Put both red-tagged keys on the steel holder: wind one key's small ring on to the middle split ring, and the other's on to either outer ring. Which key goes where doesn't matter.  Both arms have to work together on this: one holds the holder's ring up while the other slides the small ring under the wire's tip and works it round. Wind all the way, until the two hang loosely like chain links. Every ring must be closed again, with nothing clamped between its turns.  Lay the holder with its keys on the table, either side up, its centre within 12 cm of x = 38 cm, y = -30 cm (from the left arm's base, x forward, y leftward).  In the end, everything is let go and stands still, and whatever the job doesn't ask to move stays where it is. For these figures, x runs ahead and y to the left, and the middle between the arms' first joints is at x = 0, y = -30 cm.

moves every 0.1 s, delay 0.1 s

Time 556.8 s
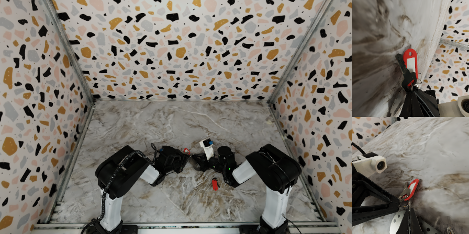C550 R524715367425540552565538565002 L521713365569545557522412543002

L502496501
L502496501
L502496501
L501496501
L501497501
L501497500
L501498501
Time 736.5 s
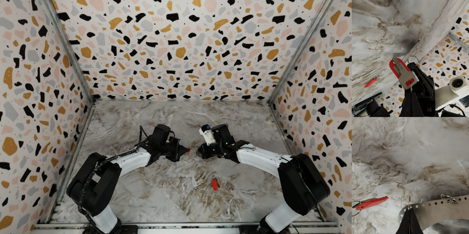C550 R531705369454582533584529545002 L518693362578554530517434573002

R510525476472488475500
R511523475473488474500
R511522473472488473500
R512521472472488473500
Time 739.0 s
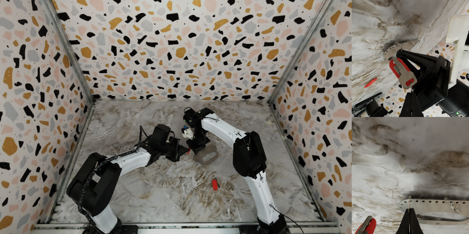C550 R529712368497599484581511557002 L518693362578554530517434573002

R501500500
hold
hold
hold
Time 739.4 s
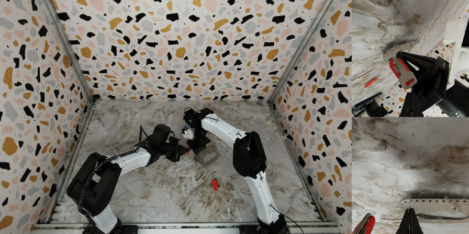C550 R529712367498599483581511557002 L518693362578554530517434573002

L500501500
R499501501 L500501500501501500500
R499502501 L498504498
R499503502 L496506497502501499500
R499504502 L493511494
R499504502 L491516491
R499503502 L492515491
R499503502 L495510494
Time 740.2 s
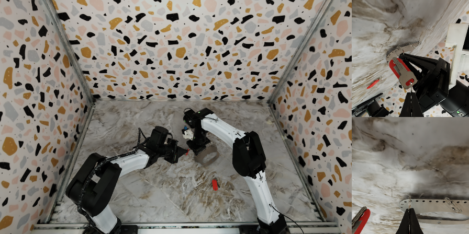C550 R529713367498599483581511557002 L515696361579554531516434573002

R499503501 L496507495
R499503501 L496507494
R500504501 L495511493500501501500
R500504500 L495511492
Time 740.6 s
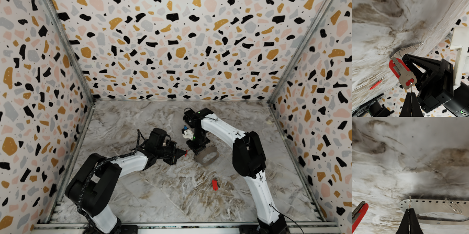C550 R529713368498599484581511557002 L514697360579553531516433573002

R501504499 L496510493
R502503498 L495511493
R501502498 L496509494
L497507495
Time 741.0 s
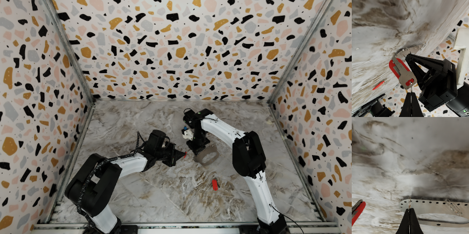C550 R529714367498599484581511557002 L513699359579553531516434573002

L499505496
L499505496
L499505495
L499506495
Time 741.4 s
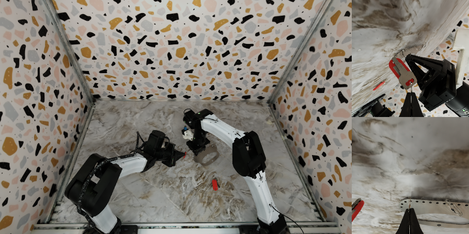C550 R529715367498599484581511557002 L513699359579553531516433573002

L499505496
L499503497
hold
hold
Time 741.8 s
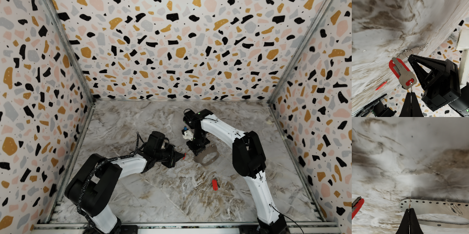C550 R529715367498599484581511557002 L513700358579554531517433573002

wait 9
R500500500
R500500500500500500514
R500500500500500500512
R500499500500500501507
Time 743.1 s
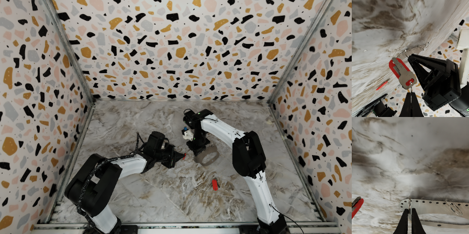C550 R529715367498599483581511557014 L513700358579554530517433573002

hold
hold
R499498501
R499498501
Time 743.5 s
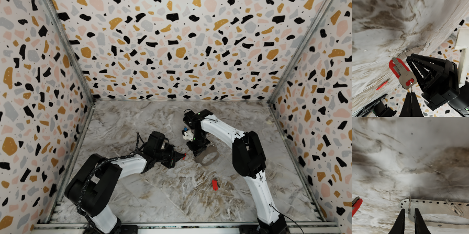C550 R529715367498599483581512557014 L513700358579554530517433573002

R499498501
R499498501
R500498501
hold
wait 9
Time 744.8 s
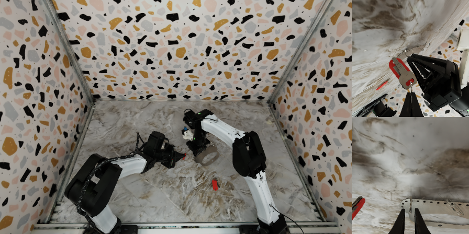C550 R529715367497599483581512557014 L513700358579554530517433573002

hold
R498501503503500501500
R495501506505500503500
R494501509509501506500
R492499513513501508500
R492498513517502511500
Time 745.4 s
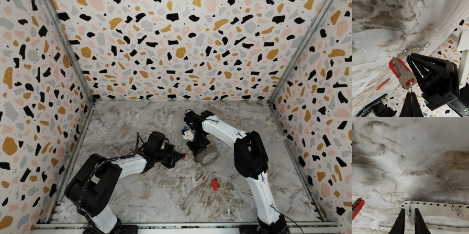C550 R529715367494599488581512558014 L513700358579554530517433573002

R490496516521503513500
R490496516523503515500
R489495519525504517500
R488495520526505518500
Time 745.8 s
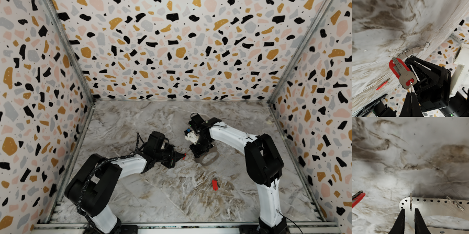C550 R530715366483599504580511559014 L513700358579554530517433573002

R488494521527505518500
R487492522528505519500
R487490524528505519500
R487488524528505519500
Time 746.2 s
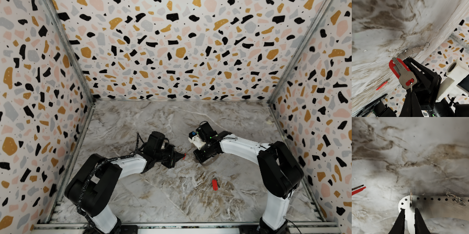C550 R531716364470593523580511559014 L513700358579554530517433573002

R486486524529506519500
R488487522527506518500
R489486520525505517500
R488486519521504515500
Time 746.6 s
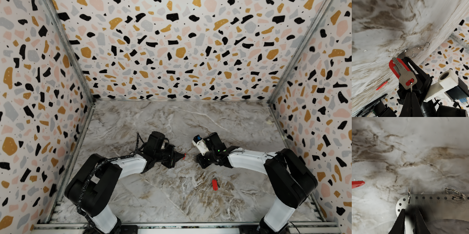C550 R532718364459581542580510559014 L513700358579554530517433573002

R489486517518504512500
R490488515514504510500
R492490512511503507500
R493493510508503505500
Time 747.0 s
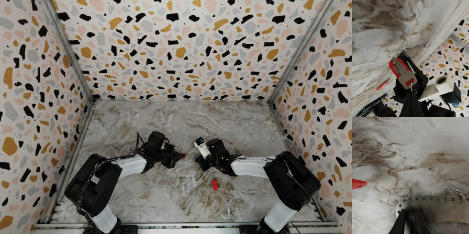C550 R531718365455575549580509559014 L513700358579554530517433573002

R495495508506503504500
R495495508505503504500
R495495507504503504500
R495495508504503503500
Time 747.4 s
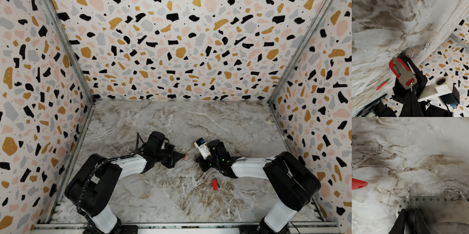C550 R531718365455574550580509559014 L513700358579554530517433573002

R495495507504502503500
R495495507504502503500
R495495507504502503500
R495495507503502503500
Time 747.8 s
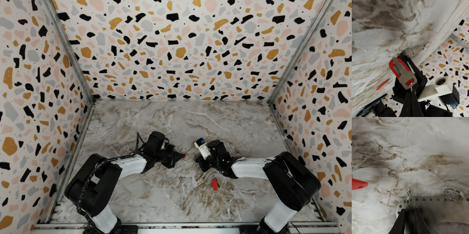C550 R531717365454572552580509559014 L513700358579554530517433573002

R496496506502502502500
R498499505
R499500503
R499501502
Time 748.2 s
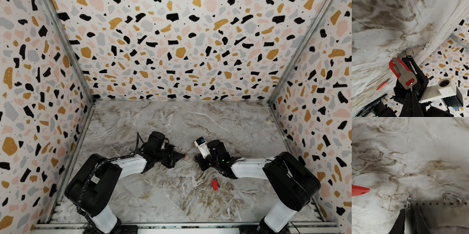C550 R530716366454571554581509558014 L513700358579554530517433573002

R499502501
R499502501
R499502501
hold
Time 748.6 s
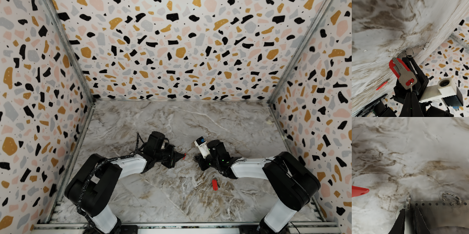C550 R530717366454571553581509558014 L513700358579554530517433573002

R499499502
hold
hold
hold
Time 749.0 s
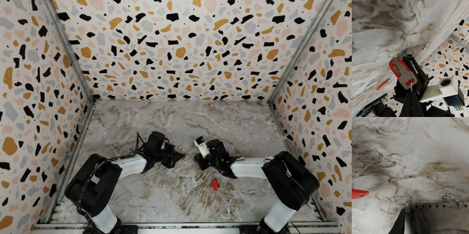C550 R530716367454571554581509558014 L513700358579554530517433573002

R501502499
R501502499
R501501499
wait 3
R501501499
R501501499
R500501500
R499502500
R499502500
R498502500
R498501501
R498500501
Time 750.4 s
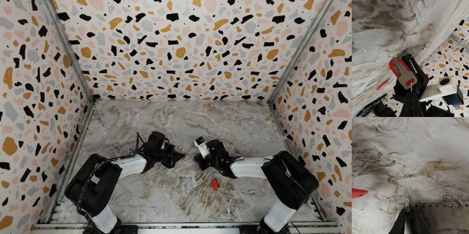C550 R530717367454571553581509558014 L513700358579554530517433573002

R498500501
R498499501
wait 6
R500500500501500500495
R500500500501500500495
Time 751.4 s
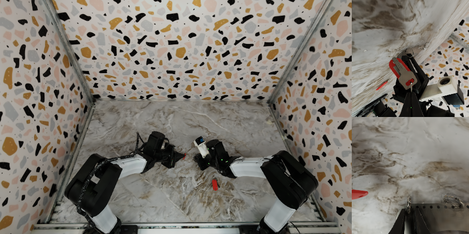C550 R529717367454571553581509558011 L513700358579554530517433573002

R500500500501500500495
R500500500501500500495
R500500500501500500495
hold
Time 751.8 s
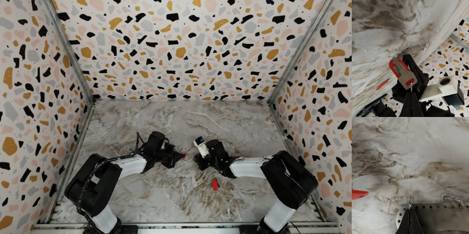C550 R529717367454571553581509558002 L513700358579554530517433573002

hold
hold
R501501499500500500505
R501501499
